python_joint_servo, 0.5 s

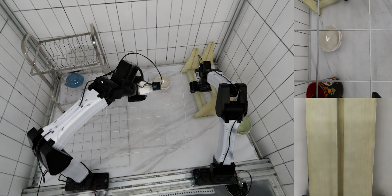R joints -2 130 98 -40 -2 -5, 503 -322 14, 30 2 -95, 5 -100 0, 75. L joints -41 93 95 -49 2 55, 334 15 278, 49 -47 -73, -84 -4 -54, 52. Camera -100 0 864, 55 0 -83, -4 -100 -3
right.servo_j([-0.042, 2.274, 1.713, -0.702, -0.041, -0.086])
right.gripper.move(0.075)
left.servo_j([-0.707, 1.619, 1.655, -0.861, 0.034, 0.953])
left.gripper.move(0.052)

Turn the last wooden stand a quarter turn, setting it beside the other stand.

right.servo_j([-0.042, 2.225, 1.828, -0.870, -0.037, -0.088])
left.servo_j([-0.820, 1.742, 1.637, -0.711, -0.061, 0.831])
left.gripper.move(0.012)
